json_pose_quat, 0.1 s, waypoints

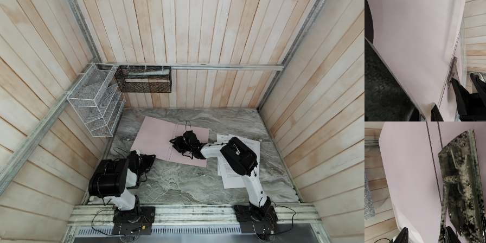R 393 125 42, 47 74 -48, -27 -40 -88, 39. L 306 242 21, 78 -43 -46, 32 -37 87, 12. Camera -126 72 876, 65 -1 -76, -1 -100 1
{"right": {"position": [0.393, 0.125, 0.042], "rotation": [0.491, -0.824, 0.247, -0.136], "gripper": 0.039}, "left": {"position": [0.306, 0.242, 0.021], "rotation": [0.421, 0.772, 0.370, 0.301], "gripper": 0.012}}

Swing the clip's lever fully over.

{"right": {"position": [0.399, 0.122, 0.057], "rotation": [0.499, -0.821, 0.237, -0.144], "gripper": 0.040}, "left": {"position": [0.308, 0.243, 0.025], "rotation": [0.420, 0.772, 0.366, 0.305], "gripper": 0.006}}
